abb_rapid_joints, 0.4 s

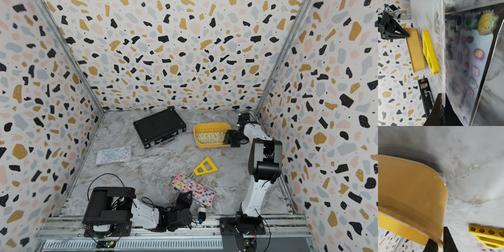R joints -7 114 83 -47 -27 77, 420 -279 67, 24 41 -88, -95 -9 -30, 6. L joints -88 108 35 35 -50 59, 139 -69 40, 79 -47 -39, -32 22 -92, 2. Camera -123 -52 880, 64 -1 -77, -1 -100 1
T_ROB_R: MoveAbsJ [-6.7,114.1,83.1,-47.3,-26.6,77.2], vmax, fine, tool0;
T_ROB_R: g_MoveTo 5.9;
T_ROB_L: MoveAbsJ [-88.1,108.0,35.4,34.7,-49.8,59.0], vmax, fine, tool0;
T_ROB_L: g_MoveTo 2.2;

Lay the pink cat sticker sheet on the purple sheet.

T_ROB_R: MoveAbsJ [-6.9,115.1,82.9,-47.6,-28.8,76.8], vmax, fine, tool0;
T_ROB_R: g_MoveTo 0.0;
T_ROB_L: MoveAbsJ [-87.9,109.3,35.6,36.1,-49.6,59.5], vmax, fine, tool0;
T_ROB_L: g_MoveTo 0.0;
